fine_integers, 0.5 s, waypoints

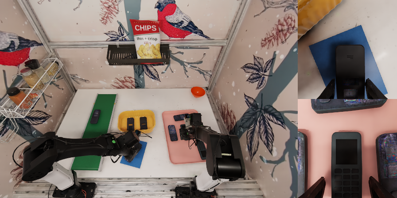R 331 -301 19, 43 5 -90, 13 -99 0, 66. L 196 32 47, 32 -23 -92, -54 -84 2, 46. Camera -131 -86 847, 68 4 -74, 4 -100 -1
33125,-30118,1852,-30314,-2007,-6874,6633,19642,3220,4674,28349,-8293,5690,4570

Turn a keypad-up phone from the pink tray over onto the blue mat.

33129,-30118,1863,-30309,-2008,-6899,6638,19370,3607,3182,28715,-8430,5170,3526
